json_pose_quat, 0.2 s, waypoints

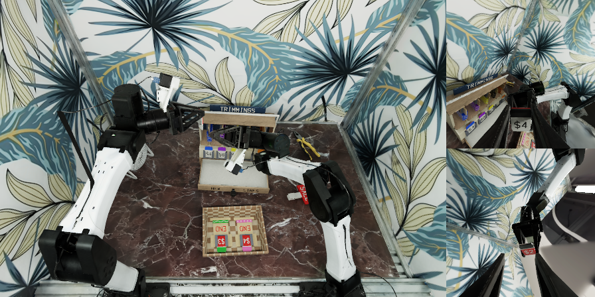R 370 64 335, -15 93 34, -64 -35 68, 44. L 384 113 412, 39 -91 -11, -82 -40 42, 31. Camera -115 58 879, 62 -2 -78, -1 -100 2
{"right": {"position": [0.370, 0.064, 0.335], "rotation": [0.239, -0.255, 0.516, 0.782], "gripper": 0.044}, "left": {"position": [0.384, 0.113, 0.412], "rotation": [0.480, 0.695, -0.266, 0.465], "gripper": 0.031}}

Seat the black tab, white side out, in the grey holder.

{"right": {"position": [0.375, 0.042, 0.335], "rotation": [0.195, -0.148, 0.544, 0.803]}, "left": {"position": [0.380, 0.115, 0.420], "rotation": [0.475, 0.691, -0.269, 0.474], "gripper": 0.023}}
